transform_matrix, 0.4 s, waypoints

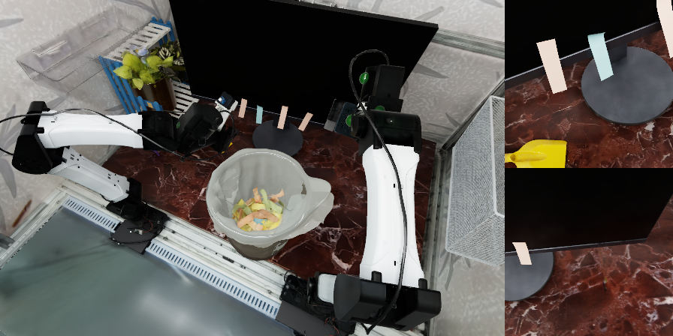R 338 -220 348, 73 12 -67, 8 -99 -8, 94. L 283 106 235, 86 -11 -50, -21 -97 -15, 51. Camera -172 -191 811, 51 25 -82, 43 -90 0
right matrix: 0.677 0.082 0.732 0.338 -0.005 -0.993 0.116 -0.220 0.736 -0.082 -0.672 0.348; gripper: 0.094
left matrix: 0.469 -0.214 0.857 0.283 -0.236 -0.965 -0.113 0.106 0.851 -0.149 -0.503 0.235; gripper: 0.051

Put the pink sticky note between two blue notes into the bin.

right matrix: 0.676 0.082 0.732 0.338 -0.005 -0.993 0.116 -0.220 0.737 -0.082 -0.671 0.349
left matrix: 0.233 0.031 0.972 0.337 -0.124 -0.990 0.061 0.128 0.964 -0.135 -0.227 0.190; gripper: 0.052
